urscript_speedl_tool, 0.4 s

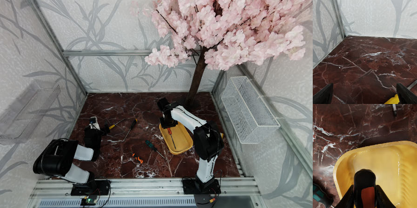R 73 789 466, -1 98 18, 98 -3 22, 29. L -392 784 482, -23 23 95, 97 3 23, 95. Camera 884, 0 77 64, 100 0 0

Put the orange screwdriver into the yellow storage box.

speedl(in_tool([-0.006, 0.009, 0.004, 0.00, 0.01, -0.01]), a=5) # right
rq_move(255) # right
speedl(in_tool([0.000, 0.000, 0.000, 0.00, 0.00, 0.00]), a=5) # left
rq_move(0) # left
